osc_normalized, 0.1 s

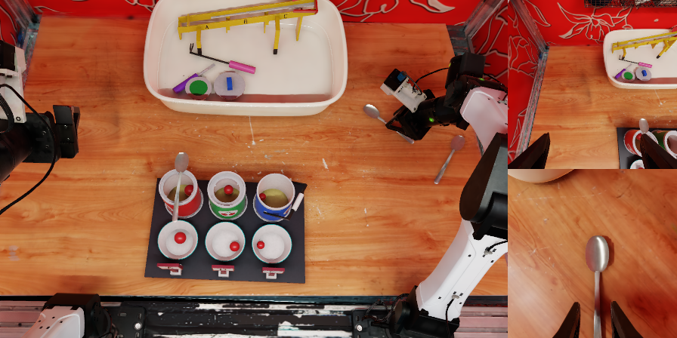R 452 -331 35, 31 39 -87, 76 -65 -3, 27. L 275 303 347, 77 0 -64, -1 -100 -1, 81. Camera -12 18 860, 38 -3 -93, 1 -100 3

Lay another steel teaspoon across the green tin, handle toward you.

[0.001, 0.000, -0.002, 0.000, 0.000, 0.000, 0.35, 0.000, 0.000, 0.000, 0.000, 0.000, 0.000, -0.84]
